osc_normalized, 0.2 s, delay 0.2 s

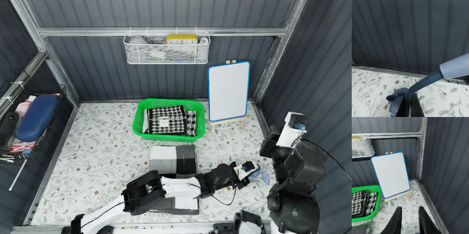R 204 -359 431, 96 -24 -17, -25 -97 0, 22. L 209 -382 131, 31 -95 -8, -95 -30 -11, 1. Camera -122 -53 895, 64 -1 -77, -2 -100 -1

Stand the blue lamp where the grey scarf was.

[0.000, 0.000, 0.000, 0.000, 0.000, 0.000, 0.52, 0.000, -0.003, 0.004, -0.001, 0.005, -0.004, 0.29]
